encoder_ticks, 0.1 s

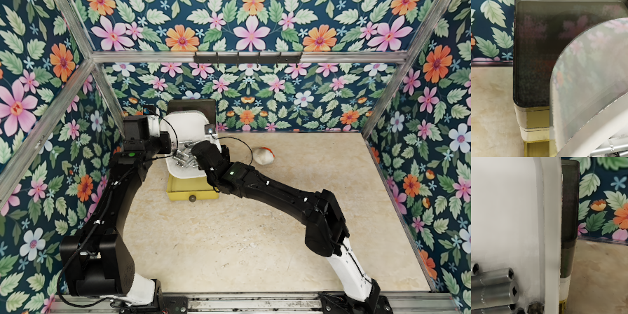R joints 56 129 119 -18 42 20, 445 139 243, 92 16 -36, 17 -99 -1, 6. L joints 2 86 76 -21 7 -1, 462 298 277, 85 -9 -52, -7 -100 7, 5. Camera -115 62 884, 63 -1 -78, -1 -100 0
2684,3520,3406,1846,2531,2274,6,2068,3025,2914,1810,2130,2040,5

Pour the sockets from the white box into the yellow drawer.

2715,3539,3312,2086,2619,2208,0,2102,2993,2780,2014,2187,2065,0
